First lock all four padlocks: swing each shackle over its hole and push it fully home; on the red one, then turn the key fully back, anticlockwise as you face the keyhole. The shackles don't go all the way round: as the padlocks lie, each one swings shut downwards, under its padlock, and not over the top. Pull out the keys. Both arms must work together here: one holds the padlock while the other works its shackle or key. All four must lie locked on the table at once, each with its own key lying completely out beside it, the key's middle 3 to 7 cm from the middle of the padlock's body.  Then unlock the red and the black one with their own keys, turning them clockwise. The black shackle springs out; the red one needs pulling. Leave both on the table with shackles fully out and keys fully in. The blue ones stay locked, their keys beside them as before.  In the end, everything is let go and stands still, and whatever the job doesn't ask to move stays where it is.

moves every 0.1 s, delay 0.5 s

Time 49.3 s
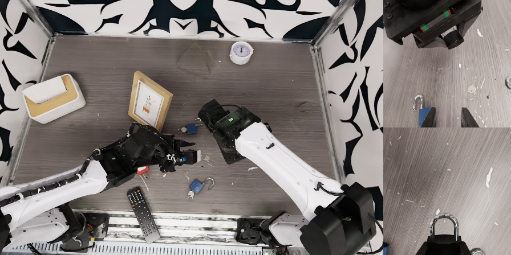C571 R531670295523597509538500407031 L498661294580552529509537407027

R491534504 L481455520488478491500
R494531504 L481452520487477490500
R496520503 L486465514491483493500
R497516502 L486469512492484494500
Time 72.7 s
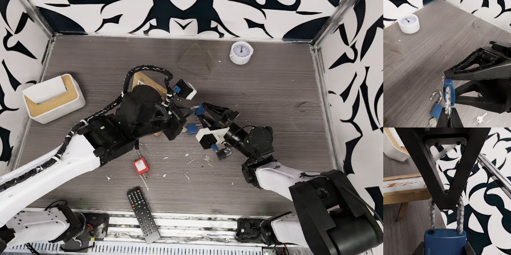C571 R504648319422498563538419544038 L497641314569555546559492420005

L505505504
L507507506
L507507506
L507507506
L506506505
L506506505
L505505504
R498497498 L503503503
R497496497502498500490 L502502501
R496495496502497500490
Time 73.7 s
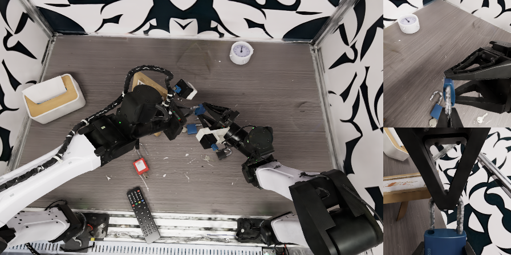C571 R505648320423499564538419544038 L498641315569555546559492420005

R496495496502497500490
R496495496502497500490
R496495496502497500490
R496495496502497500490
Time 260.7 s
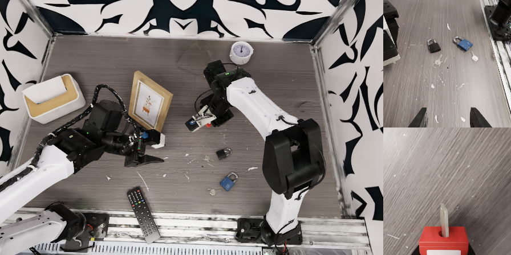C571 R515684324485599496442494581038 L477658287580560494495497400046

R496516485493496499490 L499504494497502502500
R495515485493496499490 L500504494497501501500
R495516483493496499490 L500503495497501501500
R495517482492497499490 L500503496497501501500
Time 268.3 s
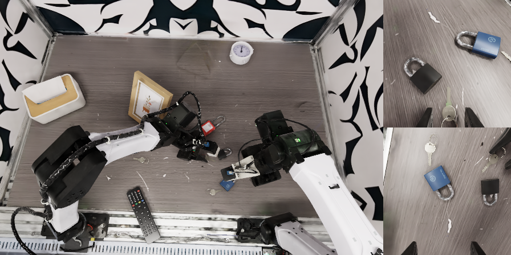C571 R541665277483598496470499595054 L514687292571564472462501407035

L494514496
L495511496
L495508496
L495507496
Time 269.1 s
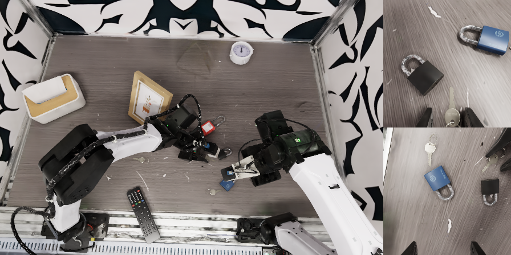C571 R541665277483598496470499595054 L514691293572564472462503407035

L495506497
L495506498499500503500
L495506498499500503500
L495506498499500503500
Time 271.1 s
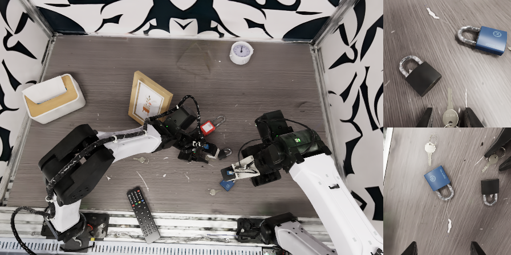C571 R541665277483598496470499595054 L514691292572563472462503408034

L496505499499500502474
L497504502501499502488
L497505503501498502494
L497505503500498502494
L498504502500498502494
L498504502
L498504502
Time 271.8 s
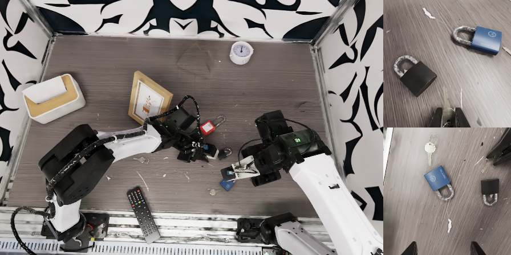C571 R541665277483598496470499595054 L514691291572563470460501408015

L498504502
L498504502
L498504502
L498504502
L498504502
L498504502
L498504502
L498504502
L498504502
L498504502
L498504502
L499490502
L500476502
L500464502499497501490
L502453503499496499490
L503448505497491495490
L505442508496488489490
L505439510494484484490
L505439511493481481490
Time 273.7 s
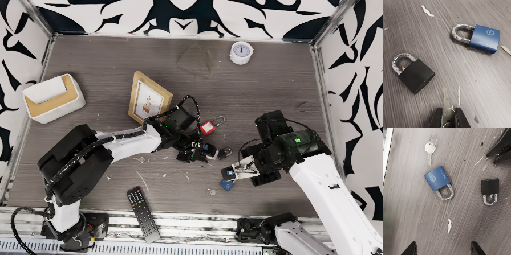C571 R541665277483598496470499595054 L511691290568567470462496407015

L506438516492479479490
L508436517492480477490
L510434518492481475490
L510432516492482473490
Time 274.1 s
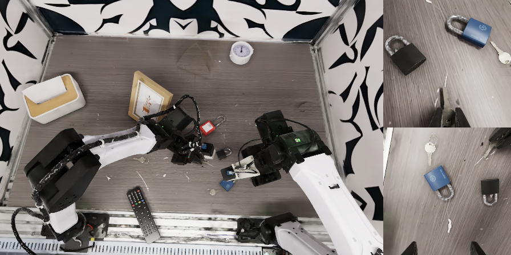C571 R541665277483598496470499595054 L506688287566570471473486405015

R492508510500497500500 L511432514492484472490
R484516519500495500500 L512431513494486472490
R481520523500494500500 L514432513497491473490
R476522528501493500500 L513432513498492473490
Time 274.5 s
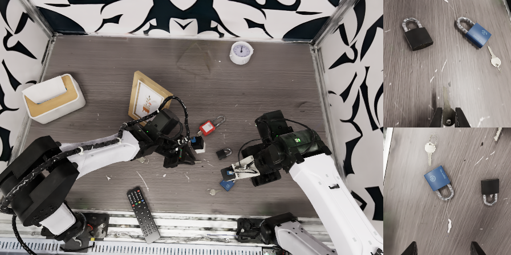C571 R541665277483598496470499595054 L499685288572566480498473404015

R474520532503493501500 L511433512497492473490
R476517530503494501500 L510435510499494475490
R475517533504495501500 L509434510499495474490
R473518535504495501500 L508432510499495474490
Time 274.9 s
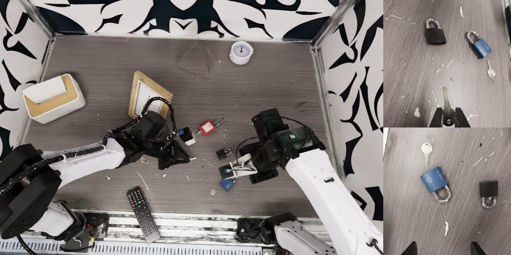C571 R538670280484598493466502594054 L495680289581558489519457412015

R475517532503495501500 L507435509500496474490
R483511523503497501500 L505433508498496474490
R490503513503498501500 L504431507497495473490
R494499507 L501429507496494472490
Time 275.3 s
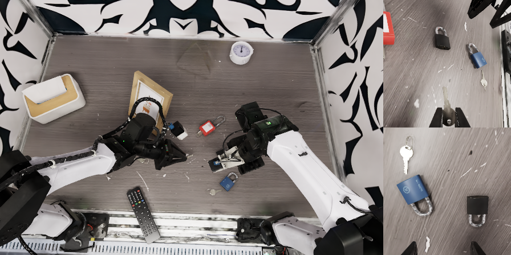C571 R533676287485598491461502592054 L493678290585553494527447420015

R495498506 L499428506496494471490
R495498505 L498427506496495471490
R495498505 L497427506496495471490
R496500503 L497426505496497471490
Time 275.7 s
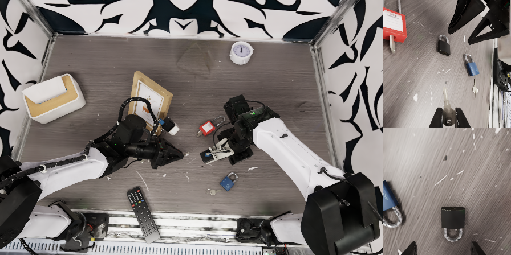C571 R528681294484598492459501591054 L489674291589545500534433434015

R498501501 L496427503497497471490
R500502500 L495428502497498471490
L493428500498499472490
L492427500499500472490
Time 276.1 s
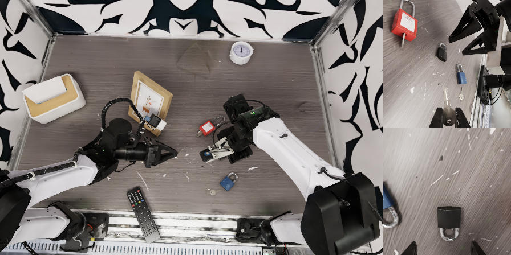C571 R527680295484598493458499591054 L485670292593536507535420451015

L491427499500501473490
L492430497501503474490
L493433495503504476490
L495436494506505479490
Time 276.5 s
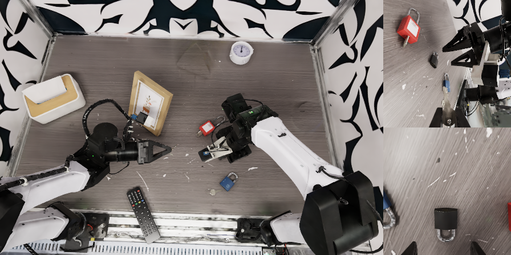C571 R527681295484598493457499591054 L480664293596524515527407475015

L498441493510506482490
L499443493512506484490
L498446492512507485490
L497447492512506485490
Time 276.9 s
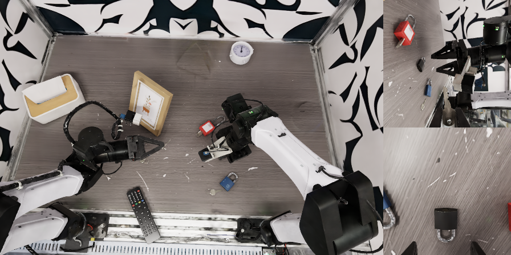C571 R527681295484598493457499591054 L476658295597514521515401494015

L496446492513506485490
L496447491513506485490
L498449491515507487490
L500451490517507489490
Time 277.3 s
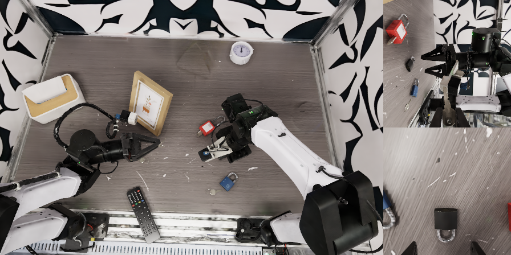C571 R527681295484598493457499591054 L474655295597509522509400501015

L502453490518508491490
L502455490519507491490
L502456490519507492490
L502458491519507492490
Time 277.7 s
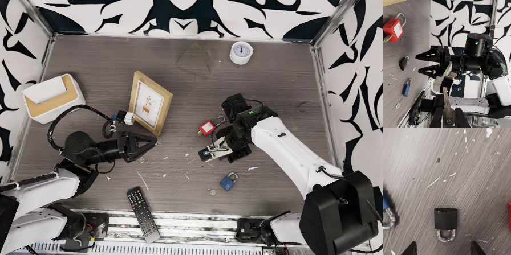C571 R527681295484598493457499591054 L472653296597505525503400508015

L502461492518507493490
L502467495516505494490
L501476497512503495490
L500483498509501496490
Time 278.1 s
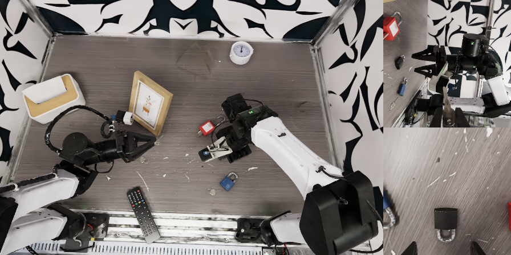C571 R527681295484598493457499591054 L472651295597503524501400508015

L500490499506500498490
L500495501503499499490
L500498502
hold
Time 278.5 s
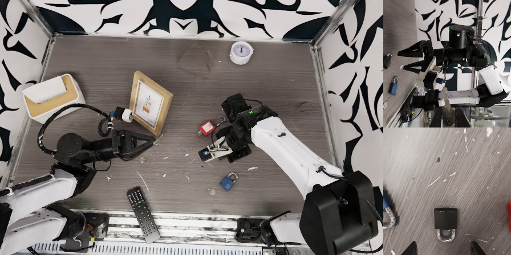C571 R527681295484598493457499591054 L473643293598495518496400496015

hold
hold
hold
hold
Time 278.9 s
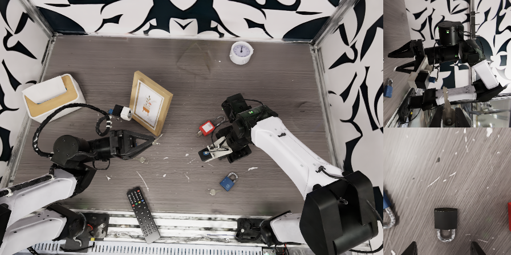C571 R527681295484598493457499591054 L473641293598493517494400492015

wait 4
R498508498
R496515496500498500500
R496522495
R498525493
R499520495499499500500
R499516498
R499514499
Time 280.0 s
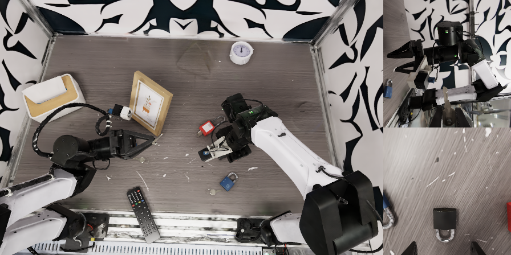C571 R526682295484598494457498590054 L473641293598493517494400492015

R500514497
R501513495
R500512495
R500512496
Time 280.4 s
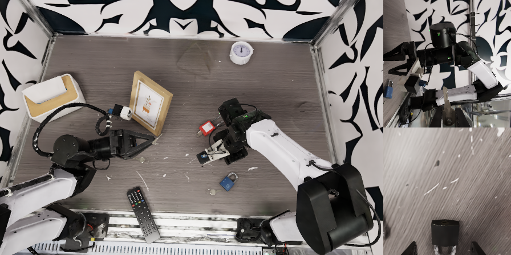C571 R525687295484598493456499590054 L473641293598493518494400493015

R500512496
R501510495
R501507494
R501506493
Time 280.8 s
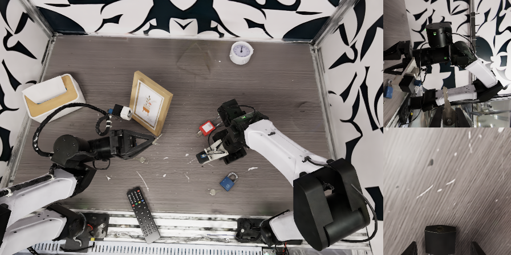C571 R525690296484598494456498590054 L473641293598493518494400493015

R502505492
R502505492
R501504493
R500502497
